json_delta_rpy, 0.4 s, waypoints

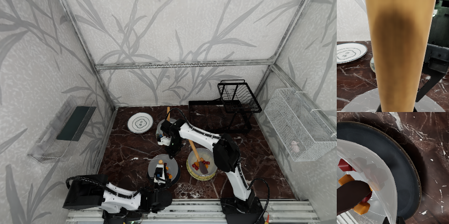R 241 42 91, -25 23 -94, 72 -60 -34, 6. L 166 89 150, 99 -13 -6, -13 -99 1, 17. Camera -132 36 904, 67 1 -75, -3 -100 -4

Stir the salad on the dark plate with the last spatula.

{"right": {"position": {"x": -0.3, "y": -0.3, "z": -0.1}, "rotation": {"roll": 0.3, "pitch": 0.6, "yaw": -0.3}, "grip": 0.02}, "left": {"position": {"x": -3.0, "y": 17.0, "z": -2.8}, "rotation": {"roll": 13.6, "pitch": -1.8, "yaw": -1.3}, "grip": 0.00}}
